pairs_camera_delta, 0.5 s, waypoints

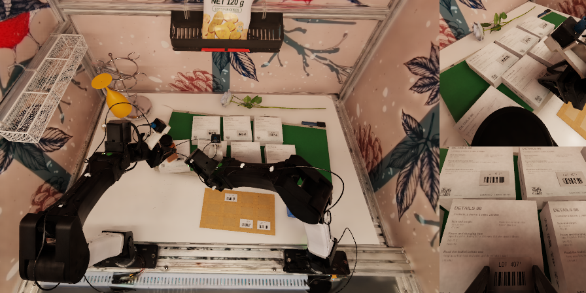R -12 51 929, 4 -25 97, 100 3 -3, 44. L -171 0 833, 66 -15 73, 62 65 -43, 42. Camera 886, 1 -54 -84

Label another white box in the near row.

R: position x=+1 y=-2 z=-2 rotation rx=+0.0 ry=+0.0 rz=+0.2 grip=+15 | L: grip=-42
